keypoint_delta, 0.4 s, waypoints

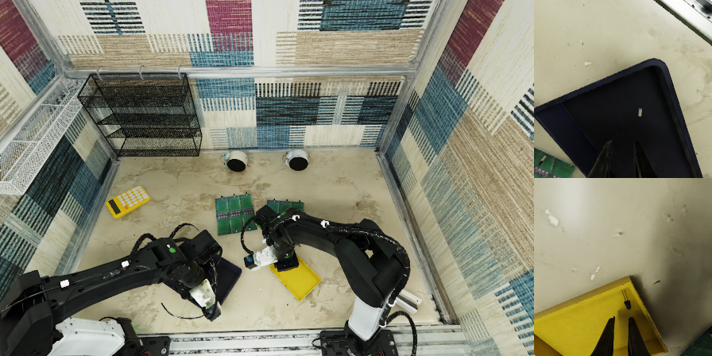R 42 854 351, -1 100 -1, -26 1 97, 12. L -180 815 273, 15 98 8, -81 17 -55, 19. Camera 884, 0 77 63, 100 1 0

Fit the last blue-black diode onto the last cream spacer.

R501489499494502514496499505 L496508499490500503483504499
